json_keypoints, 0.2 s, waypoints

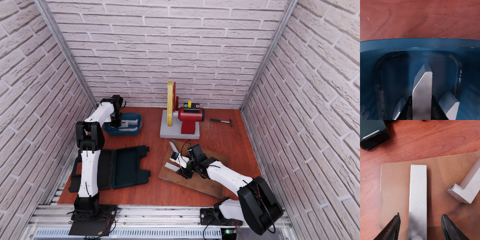R 218 -101 66, 23 56 -80, 93 -36 1, 52. L 513 339 42, 12 23 -97, 98 10 15, 19. Camera -132 -80 887, 65 -1 -76, 2 -100 3
{"right": {"points": [190.5, -168.3, 161.1, 184.4, -87.9, 65.2, 251.5, -114.1, 66.0]}, "left": {"points": [498.6, 312.1, 157.7, 532.2, 341.3, 44.6, 493.8, 337.3, 38.8]}}

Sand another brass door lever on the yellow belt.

{"right": {"points": [187.5, -169.7, 150.7, 181.2, -91.7, 53.0, 247.4, -118.9, 53.2]}, "left": {"points": [503.0, 311.3, 144.6, 525.0, 338.6, 29.3, 505.2, 336.5, 26.8]}}
